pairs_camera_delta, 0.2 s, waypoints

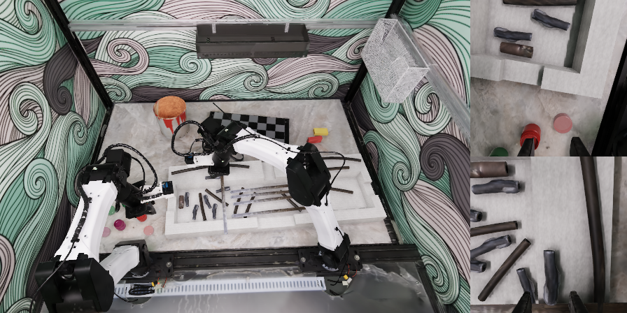R -78 56 942, -31 51 80, -6 -85 52, 28. L -264 161 827, 28 46 84, 25 81 -53, 27. Camera 918, 1 -55 -83

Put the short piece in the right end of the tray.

R: position x=-3 y=+2 z=+12 rotation rx=+0.3 ry=+1.1 rz=+0.4 grip=-1 | L: rotation rx=-0.1 ry=+0.1 rz=+0.1 grip=+1
